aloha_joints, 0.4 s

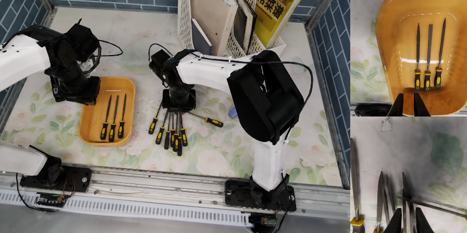R joints 46 114 78 -54 1 41, 253 -48 24, 0 -1 -100, 7 -100 1, 20. L joints -20 81 62 -70 1 -23, 216 222 115, 0 -1 -100, 3 -100 1, 17. Camera -96 -63 710, 43 3 -90, 9 -100 0
[-0.358, 1.418, 1.076, -1.213, 0.013, -0.396, 0.18, 0.797, 1.996, 1.370, -0.941, 0.018, 0.724, 0.22]

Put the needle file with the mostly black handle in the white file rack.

[-0.358, 1.418, 1.076, -1.213, 0.013, -0.396, 0.19, 0.796, 1.995, 1.354, -0.919, 0.017, 0.724, 0.21]
